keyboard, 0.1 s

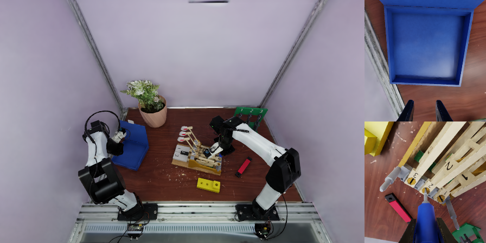R 211 734 388, 4 100 0, -40 1 91, 23. L -369 742 401, 6 98 19, 95 0 -30, 24. Camera 884, -1 77 64, 100 1 0

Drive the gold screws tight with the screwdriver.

R> x11
